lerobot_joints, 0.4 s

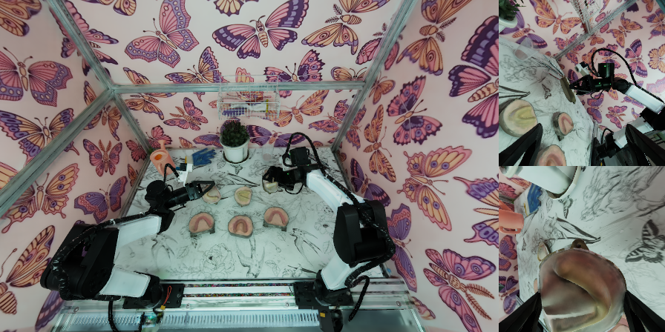R joints 10 100 74 -32 -29 26, 407 -149 139, 37 56 -74, 0 -80 -60, 89. L joints -10 89 33 58 56 -57, 339 102 222, 41 -91 3, -52 -20 83, 95. Camera -49 -48 798, 64 0 -77, -1 -100 -1
{"right_j1.pos": 10.4, "right_j2.pos": 99.8, "right_j3.pos": 74.2, "right_j4.pos": -32.2, "right_j5.pos": -28.5, "right_j6.pos": 26.1, "right_grip.pos": 93, "left_j1.pos": -10.0, "left_j2.pos": 88.5, "left_j3.pos": 32.6, "left_j4.pos": 57.9, "left_j5.pos": 56.0, "left_j6.pos": -57.2, "left_grip.pos": 100}

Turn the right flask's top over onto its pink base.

{"right_j1.pos": 11.0, "right_j2.pos": 89.9, "right_j3.pos": 59.4, "right_j4.pos": -4.1, "right_j5.pos": -42.6, "right_j6.pos": 44.5, "right_grip.pos": 63, "left_j1.pos": -20.5, "left_j2.pos": 95.1, "left_j3.pos": 36.2, "left_j4.pos": 65.9, "left_j5.pos": 47.3, "left_j6.pos": -72.7, "left_grip.pos": 100}
